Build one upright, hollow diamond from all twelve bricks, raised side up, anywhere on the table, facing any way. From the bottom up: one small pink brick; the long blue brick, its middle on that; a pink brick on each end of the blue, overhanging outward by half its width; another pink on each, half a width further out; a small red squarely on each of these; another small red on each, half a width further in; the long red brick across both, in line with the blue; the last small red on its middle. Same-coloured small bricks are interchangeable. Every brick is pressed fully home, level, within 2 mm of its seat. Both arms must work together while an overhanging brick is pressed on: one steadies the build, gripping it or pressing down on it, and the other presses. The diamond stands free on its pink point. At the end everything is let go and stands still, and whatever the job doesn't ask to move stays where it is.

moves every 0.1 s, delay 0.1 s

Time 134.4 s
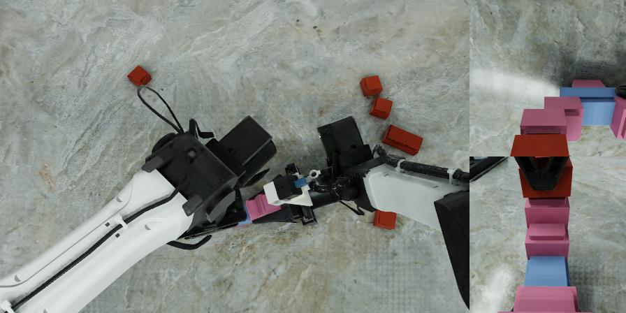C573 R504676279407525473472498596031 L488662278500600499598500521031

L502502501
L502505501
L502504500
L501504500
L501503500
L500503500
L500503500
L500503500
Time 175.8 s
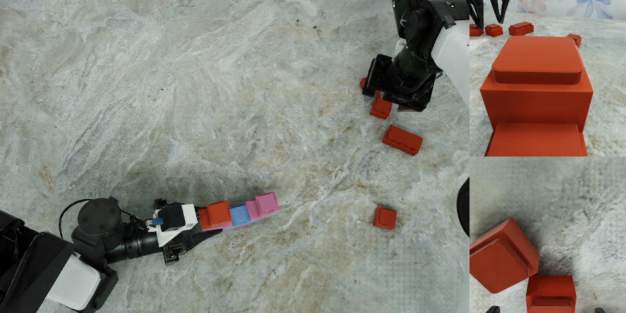C573 R566678331501600507595502470060 L491670274595521523523503403031

R500512494
R500509494
R500505495
R500504495
R500504494
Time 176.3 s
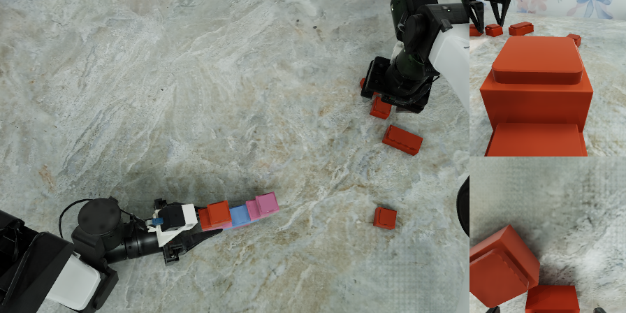C573 R566680331501600507595502470060 L491670274595521523523503403031

R500503495
R500500497
hold
R501498500
R500497500
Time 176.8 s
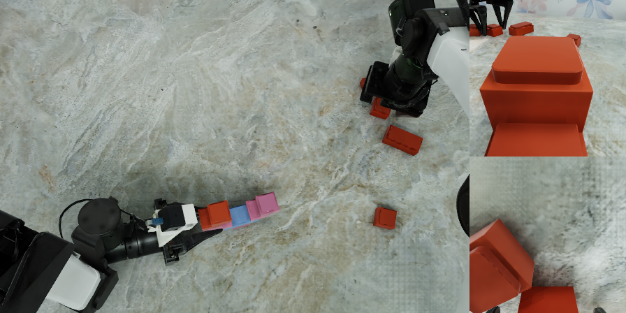C573 R566681329501600505595501470060 L491670274595521523523503403031

R500497501
R500497501
R500497501
R500497501
R500497501
R500497501
R500497501
R500497501
R500498500
R500498501
R500498500
R500498500
R500498500
R500498500
R500498500
R500498500
R500498500500500500460
R500498500500500500460
R500499500499500500460
R500499500499500500470
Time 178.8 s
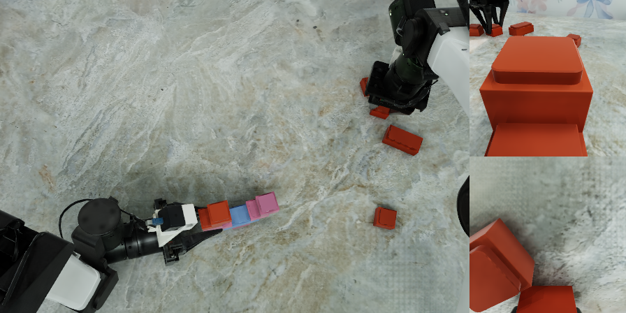C573 R566681329501600505595501470030 L491670274595521523523503403031

R500499500499500500470
R500499501500500500470
R500495499499500500490
R501491496498500500490
R497481494
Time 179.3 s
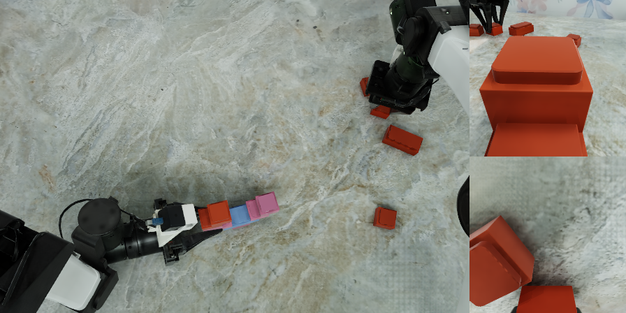C573 R566680329501600505595501470030 L491670274595521523523503403031

R494474492498498500490
R483465485499495500490
R475458479501492500490
R458457467501487500490
R446463456499483500490
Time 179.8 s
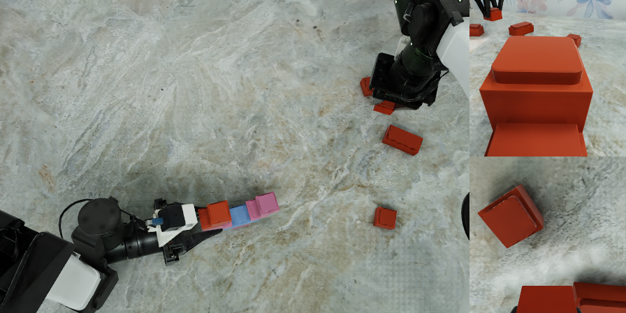C573 R561666325500600507597502475031 L491670274595521523523503403031

R441473449497481499490
R441480447496481499490
R442488447497482499490
R443491448497482499490
R442496448498483499490
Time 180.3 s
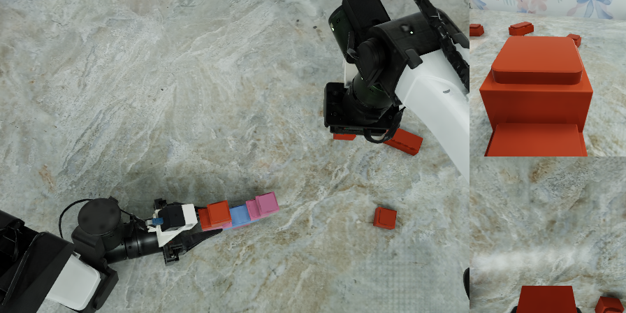C573 R538655307498600507600502499031 L491670274595521523523503403031

R442501450499483499490
R446506452498484499490
R450508458499486499490
R461510469500489500490
R470512477500492500490
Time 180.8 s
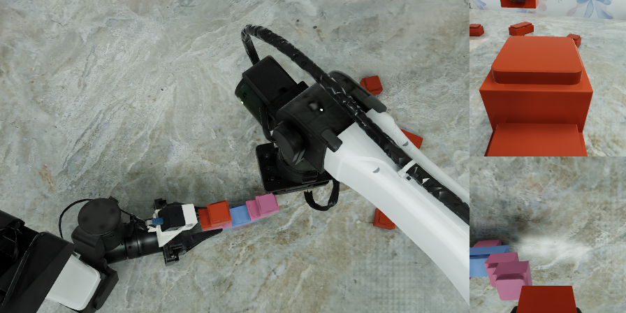C573 R515653286497600505597502525031 L491670274595521523523503403031

R482514487500496500490
R489515494
R494516497
R496516498
R496514498
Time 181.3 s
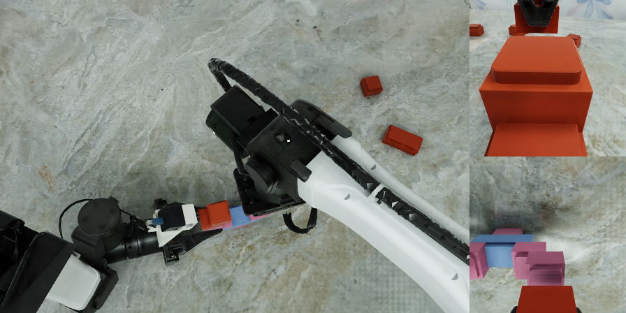C573 R509656281496600505596502529031 L491670274595521523523503403031

R497513497
R497511497
R497509497
R497508498
R497507498
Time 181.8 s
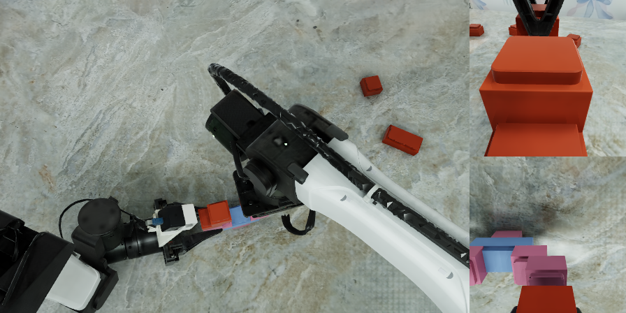C573 R509658281496600505596502529031 L491670274595521523523503403031

R498506498
R499505499
R500504499
R500503500
hold
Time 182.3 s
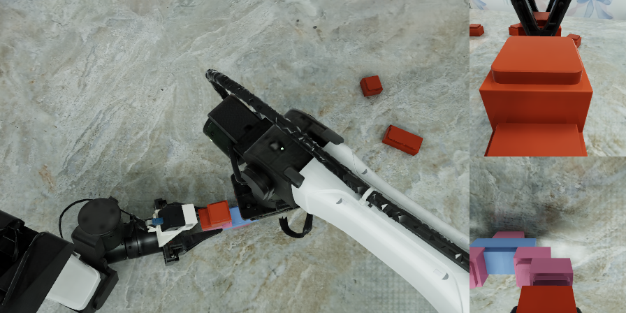C573 R508659280496600505596502530031 L491670274595521523523503403031

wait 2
R503503501
R505505501
R505505501
R504503502
R502500503
R502500503
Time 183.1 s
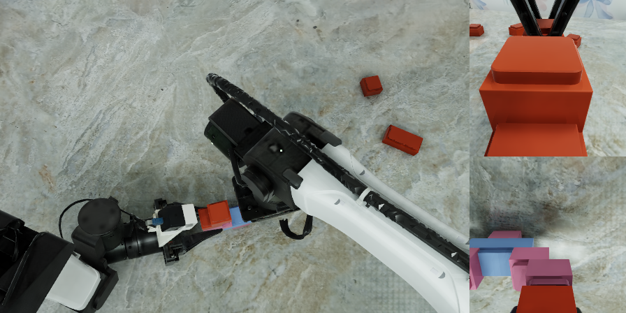C573 R509660280497600505596502530031 L491670274595521523523503403031

R502500503
R502500502
R502499501
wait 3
R502500501
R502500502
R502500501
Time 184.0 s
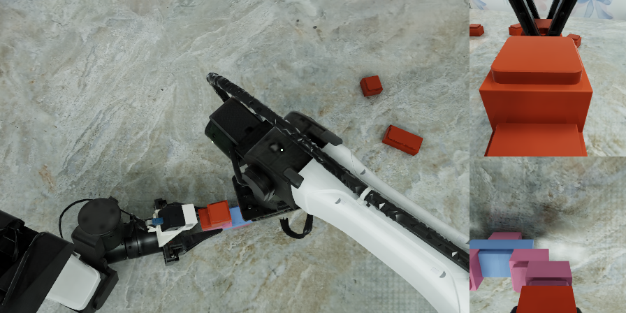C573 R509660280497600505595502530031 L491670274595521523523503403031

hold
hold
hold
R500502499
R501504499
R500503499
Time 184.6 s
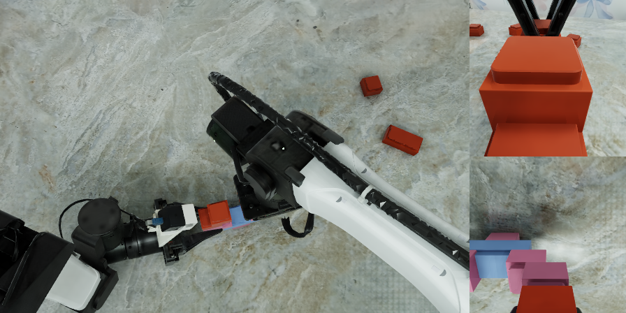C573 R509661280497600505595502530031 L491670274595521523523503403031

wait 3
R498503499499499501490
R495504498
R494506498498499502490
R492506498498499502490
R491507498498499503490
R491508497498499503490
R491509497497499503490
R491509498497500503490
R491508498498499503490
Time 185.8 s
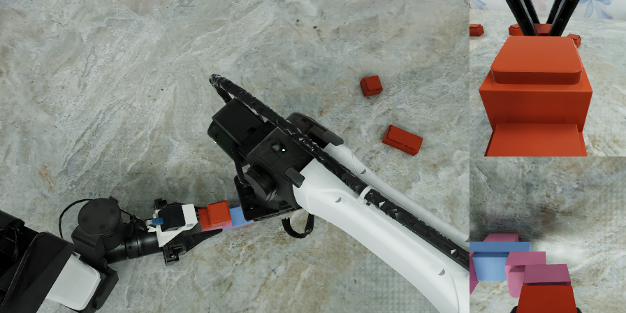C573 R509662280497600505595502530031 L491670274595521523523503403031

R491508498497499503490
R491508498497500503490
R491507498498499503490
R492507498498500503490
R493507498498500502490
R493506498
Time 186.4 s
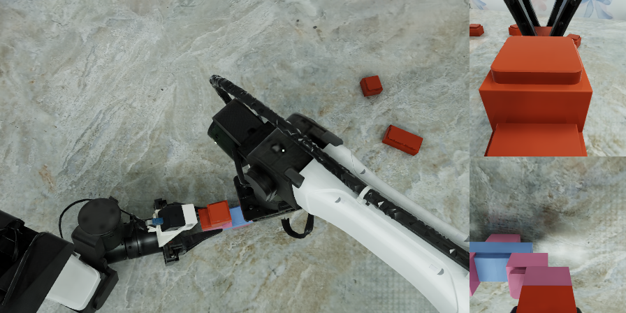C573 R509662280496600504595503530031 L491670274595521523523503403031

R493506498
R497502499499500501490
R501498501500500500490
R500498501500500500526
R500499500500500500526
R500499500500500500523
R504498500
R506498500501500497500
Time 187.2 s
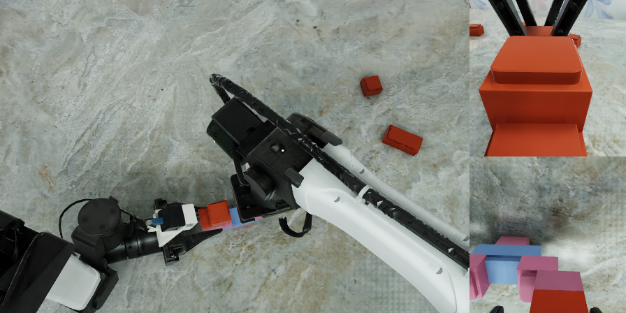C573 R507662280492600504595507530055 L491670274595521523523503403031

R508498500501500496500
R507498500500500496500
R508493497499500496500
R510488495498500495500
R509476497499501496500
R508465499
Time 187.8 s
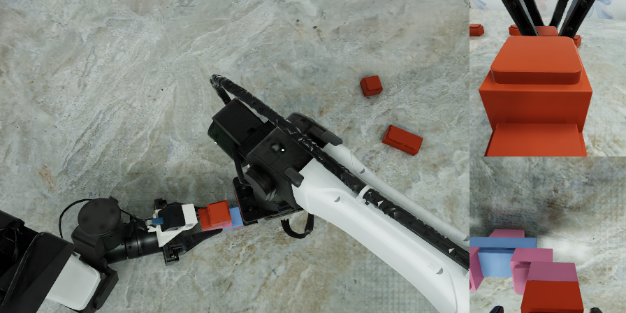C573 R509661279495600501595505530055 L491670274595521523523503403031

R517460501502505499500
R528460500502508499500
R546467498503514500500
R560470501505519501500
R571485499506522501500
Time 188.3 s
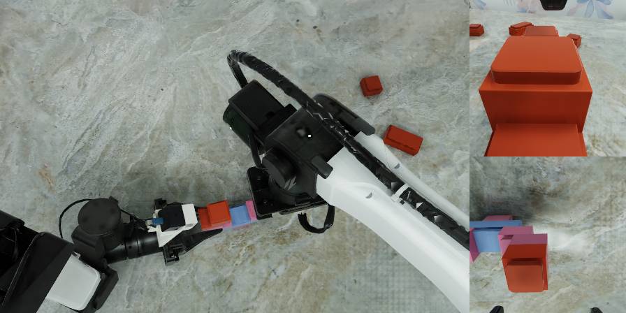C573 R516652279496600501597504524055 L491670274595521523523503403031

R572499498505522500500
R565514499505520500500
R556522503506518500500
R548525504507515501505
R543525506507513501505
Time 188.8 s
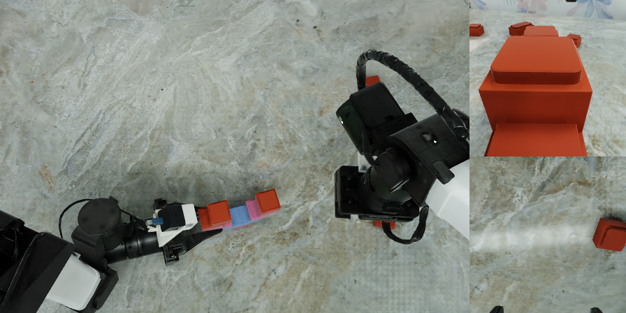C573 R545657277499600501600501495056 L491670274595521523523503403031

R536521507508510500500
R531517508508509500500
R524513507507506500500
R520509507507505500500
R514505506506504500500
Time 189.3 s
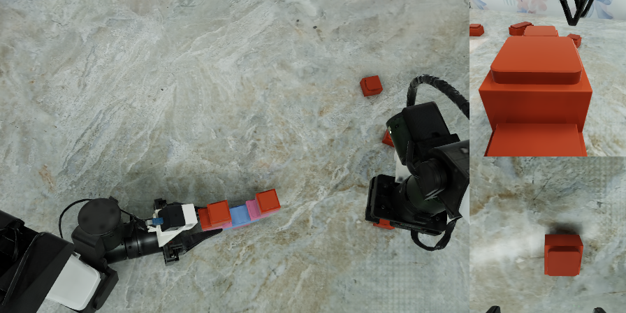C573 R559668275499600501598501480059 L491670274595521523523503403031

R510503505505502500500
R506499505505501500500
R504497505505501499500
R503495504505501499500
R502495504504501499500
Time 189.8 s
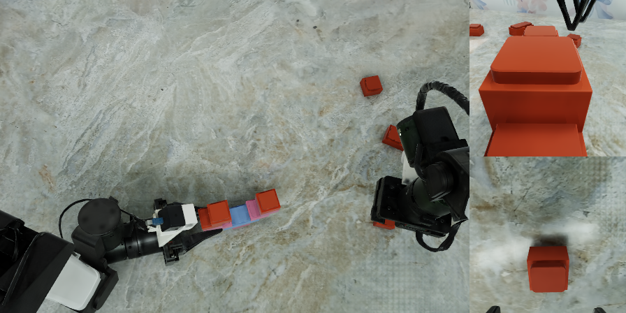C573 R561671276499600502597501478059 L491670274595521523523503403031

R503494504504501499500
R503494504504501499500
R502495504504501500500
R501496502
R501499501
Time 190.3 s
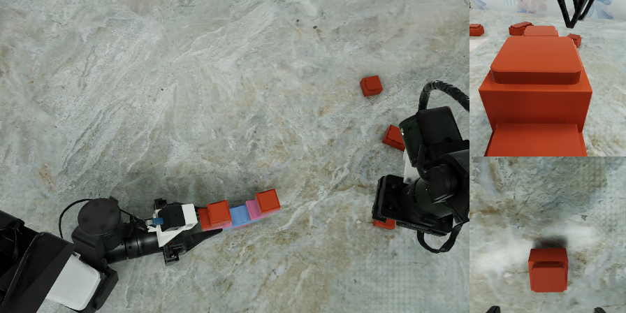C573 R561670276499600505597502478059 L491670274595521523523503403031

hold
hold
R500504501
R500507503501499500500
R500512503
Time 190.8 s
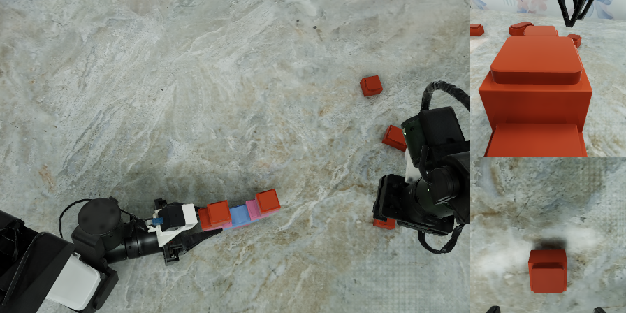C573 R562670277499600506597502477059 L491670274595521523523503403031

R500517503
R500519502
R500520502
R500519502499498500500
R499517502
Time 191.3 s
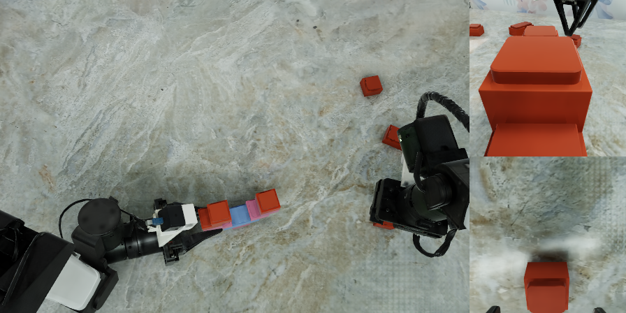C573 R562675277499600507597502477059 L491670274595521523523503403031

R499514502
R500513501
R500512499498498500500
R500511498497498500500
R500509498497498500500
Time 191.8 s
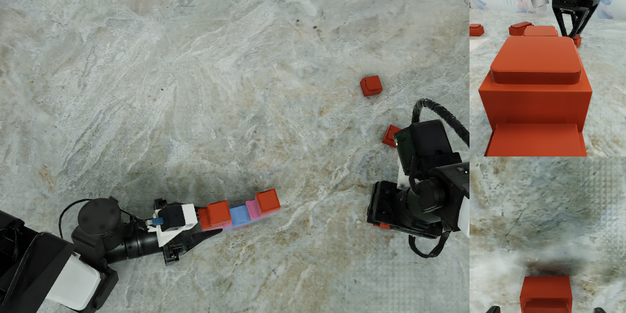C573 R562679277499600508597503478059 L491670274595521523523503403031

R499507498497499500500
R499506498
R499506498
R499506498
R499505498
R499504499
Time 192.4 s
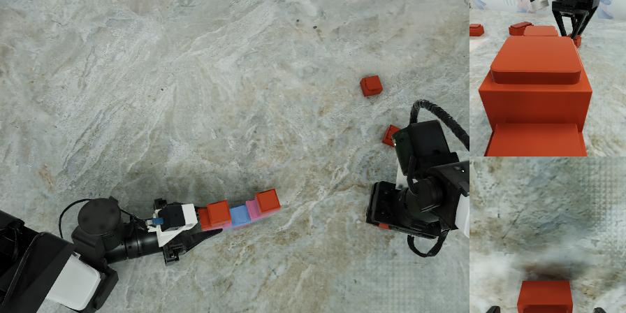C573 R562680277499600506598502478059 L491670274595521523523503403031

hold
hold
hold
hold
hold
R500499501501499500460
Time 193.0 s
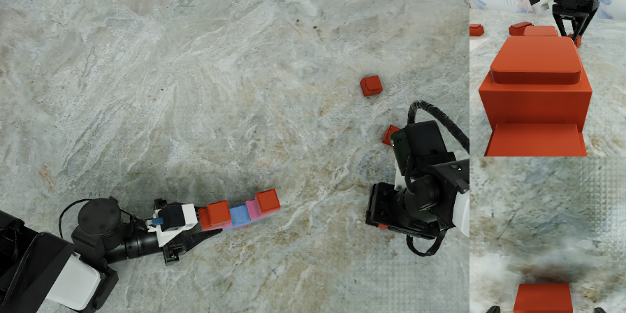C573 R562681276500600505598501478059 L491670274595521523523503403031

R500499501501500500460
R500499501500500500460
R500499501500500500470
R500499501500500500470
R500499501500500500470
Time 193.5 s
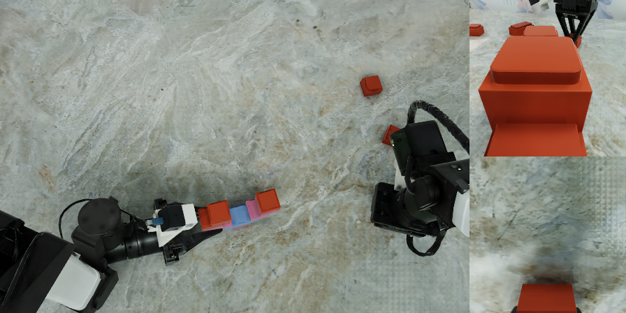C573 R562681276500600505598501479031 L491670274595521523523503403031

R500495497499500500490
R500490494498500500490
R498478493497500500490
R495468493497499499490
R484455495498497499490
R474448494498494499490
R460445494498491499490
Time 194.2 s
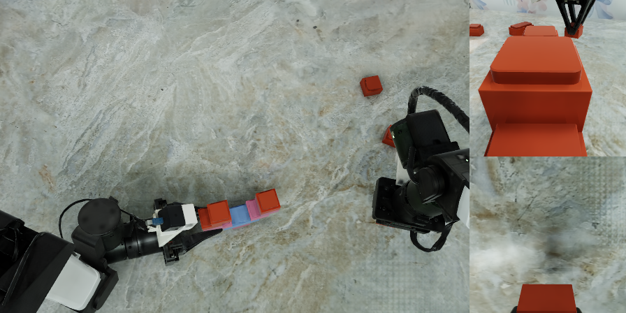C573 R559672277500600503598501482031 L491670274595521523523503403031

R453446494497489499490
R446452495497487498490
R443460496496486498490
R440475496495486497490
R438484497496485497490
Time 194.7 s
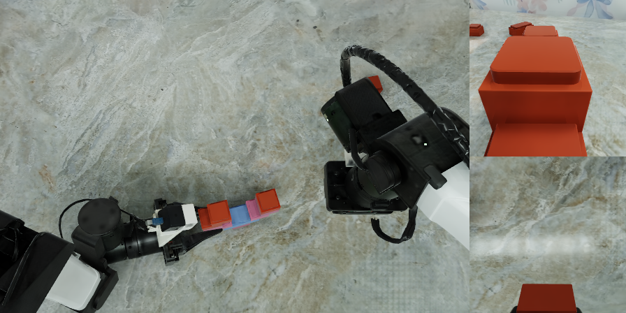C573 R532651280496600507600503508031 L491670274595521523523503403031

R441493498497486497490
R444498500498486497490
R457504501498490498490
R467506501499493498490
R483508499499497498490
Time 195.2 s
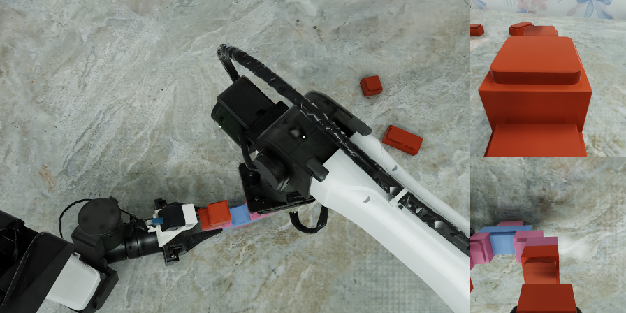C573 R509650281496600505596503527031 L491670274595521523523503403031

R491509498
R496508498
R498509499
R498509498
R499510497
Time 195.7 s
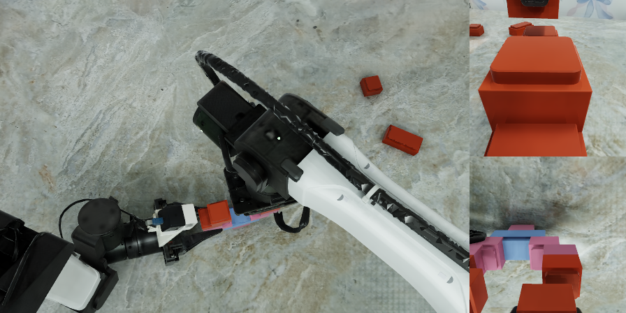C573 R506652281496600505596503529031 L491670274595521523523503403031

R500509497
R500507497
R500506497
R500506497
R501506497
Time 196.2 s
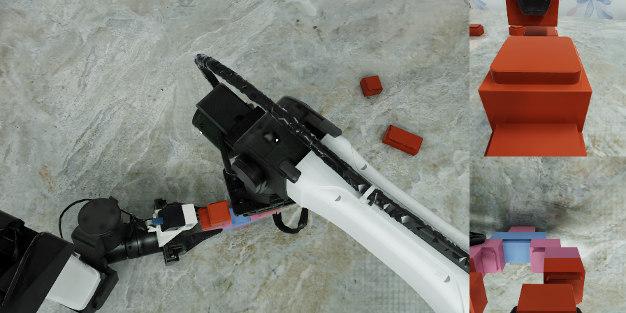C573 R506653280496600505596503529031 L491670274595521523523503403031

R501505498
R501503499
hold
hold
hold
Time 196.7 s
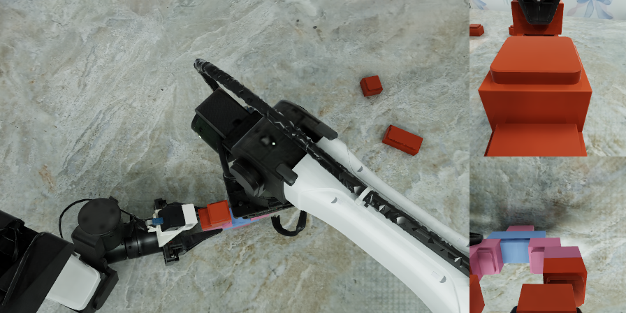C573 R506654280497600504596502528031 L491670274595521523523503403031

R499502500
R497504499
R497503499
R498502499
hold
hold
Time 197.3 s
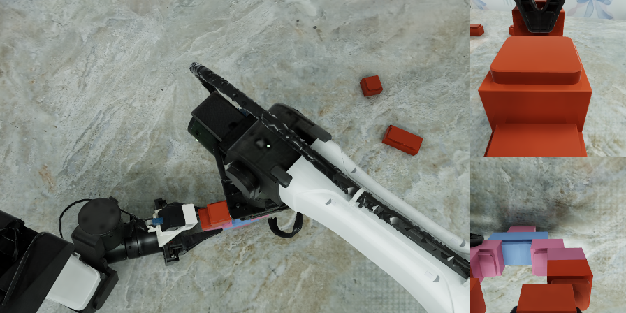C573 R505655279497600504596501528031 L491670274595521523523503403031

hold
R501502499
R501505499
R501504499
hold
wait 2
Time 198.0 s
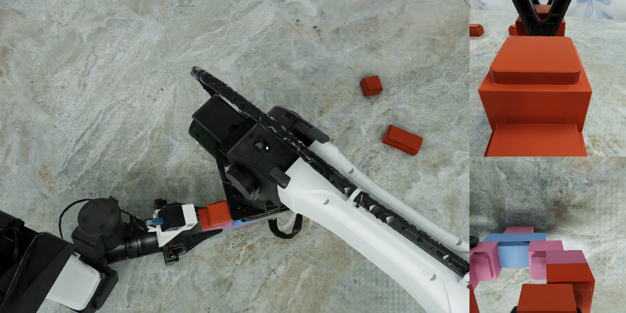C573 R505657279498600504596501528031 L491670274595521523523503403031

hold
R499498500
R499498500
R499498500
R499498500
R500498500
R500498500
R500498500
R500498500
R500498500
R500498500
R500498500
R500498500
R500498500
R500498500
R500498500
R500498500
R500498500
R500498500
hold
R500498500
R499501499499499500490
R499504499
R498507498
R498507499
R497508498498500500490
R496509498
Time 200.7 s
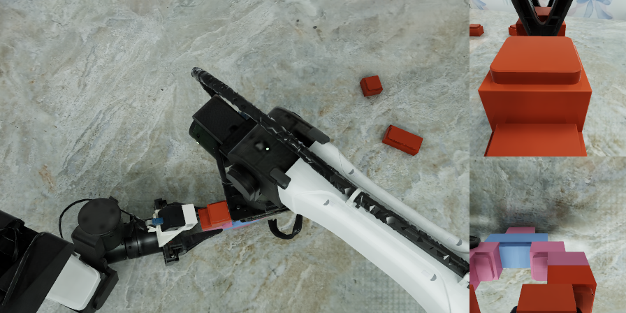C573 R505657279497600504596501528031 L491670274595521523523502403031

R496510498
R496511498
R496511498
R496511498
R497510498
R497510498
R497510498
R497511498
R497510498
R497510498
R499504499
R500499500500500500490
R500499500500500500526
R499499500500500500526
R499499500500500500523
hold
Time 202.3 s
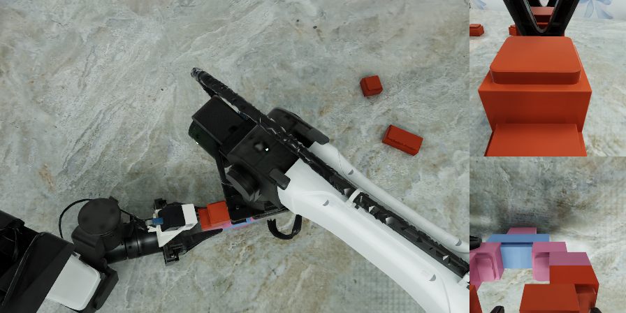C573 R505657279497600504596502528055 L491670274595521523523503403031

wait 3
R503494498499500499500
R505489496498500498500
R507478497498500498500
R507467498
R516464504499503499500
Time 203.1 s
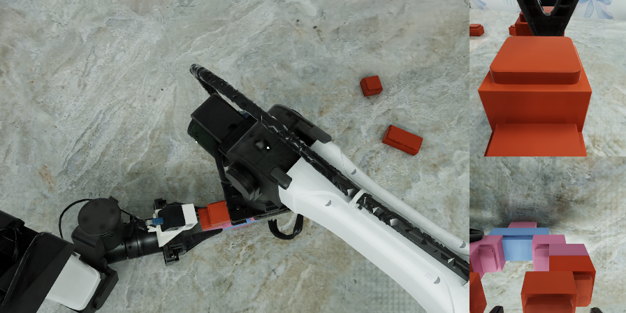C573 R505652279497600503596502528055 L491670274595521523523503403031

R526465509499506499500
R544475517499511498500
R558480525500515499500
R569487529501517500500
R573492530502517500500
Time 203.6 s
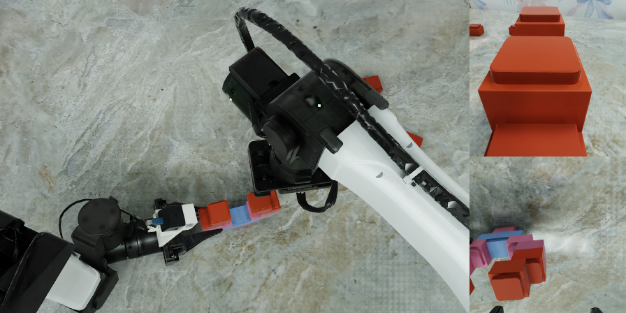C573 R516644287497600504599502514055 L491670274595521523523503403031

R572504529501516500506
R567513532502516500506
R562525532503514500511
R559531532504514500509
R554536530503512500514
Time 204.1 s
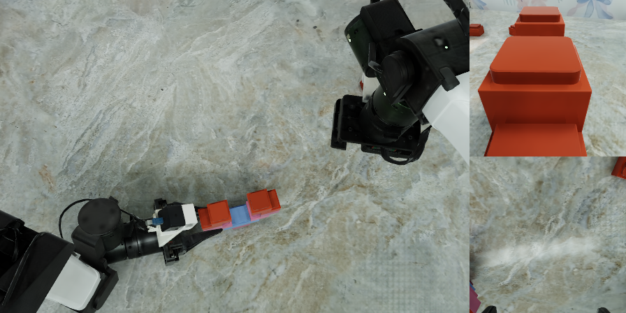C573 R547649300499600505599502483068 L491670274595521523523503403031

R551538530503512500509
R546540527502510499511
R543543523499509499507
R537539519499507499509
R533534517499506499506
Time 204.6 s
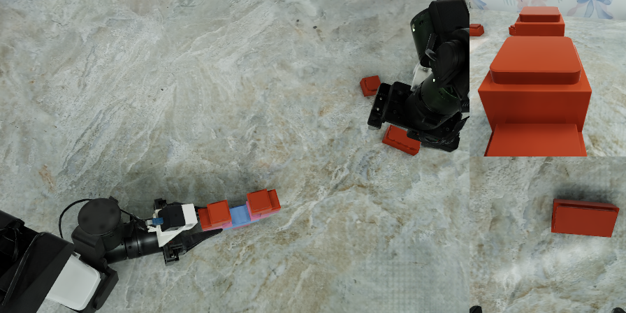C573 R564660309500600507594503467084 L491670274595521523523503403031

R527528512499505499506
R522525509499503499500
R515522505498502499500
R511521501
R508518499
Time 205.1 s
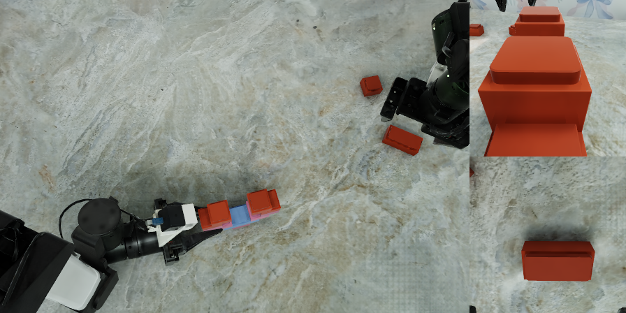C573 R572667314500600508592503460091 L491670274595521523523503403031

R507515498
R506512499
R506511498
R506511498497499500500
R506510497
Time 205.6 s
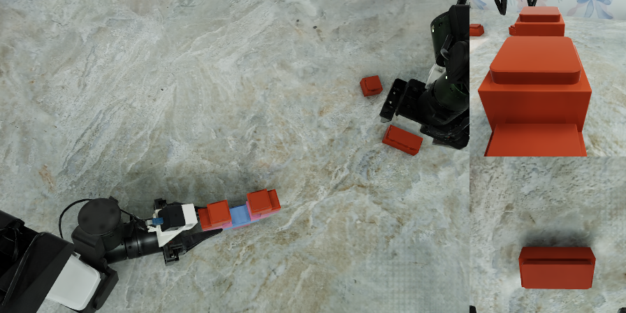C573 R573669314500600507592503460091 L491670274595521523523503403031

R504507498
R501502499
hold
hold
R499503502
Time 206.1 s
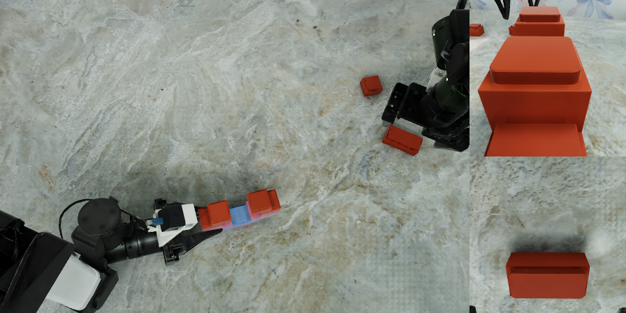C573 R574672313500600505592502460091 L491670274595521523523503403031

R500506503502500499500
R500512503
R500516502
R501516503
R501515503
R501513502
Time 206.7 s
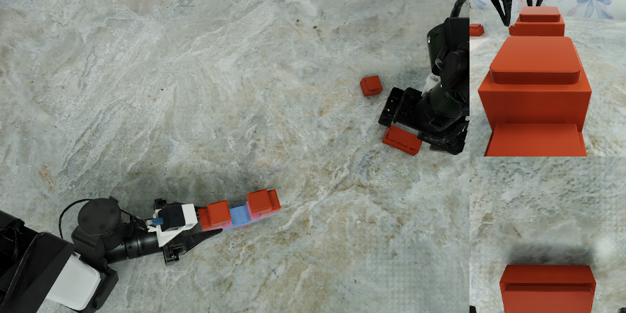C573 R574676313500600506592502460091 L491670274595521523523503403031

R500511501500500500500
R500509500
R500508500
R500505499
R500503500
